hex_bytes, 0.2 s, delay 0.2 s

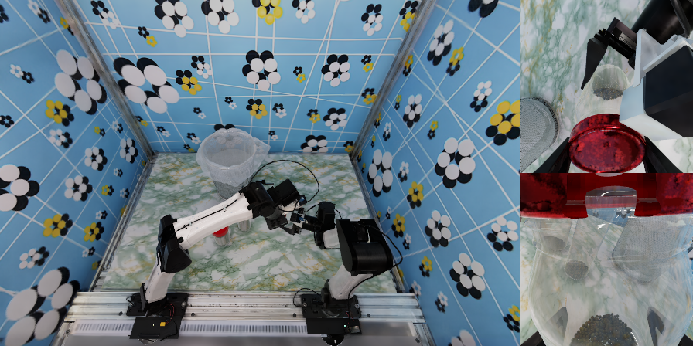R 87 786 412, -92 17 35, 26 -41 87, 74. L 61 699 377, 23 90 37, 32 29 -90, 62. Camera 887, 0 78 63, 100 0 0

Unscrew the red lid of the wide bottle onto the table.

80080080080280380B66E7C17C177A8037ED808884
